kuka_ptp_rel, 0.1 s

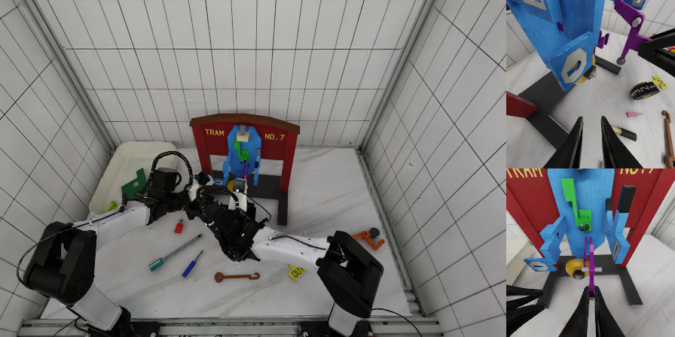R joints 58 98 64 -5 60 36, 345 -31 188, 94 -13 -32, -15 -99 -2, 6. L joints -19 95 56 -4 38 24, 368 73 129, 35 -77 -53, -89 -46 8, 24. Camera -120 -62 880, 64 0 -76, 0 -100 0

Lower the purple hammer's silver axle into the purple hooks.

R: PTP_REL {A1 -0.48, A2 0.24, A3 0.07, A4 0.58, A5 -0.56, A6 -0.46}
R: GRIP(0.0)
L: GRIP(24.3)
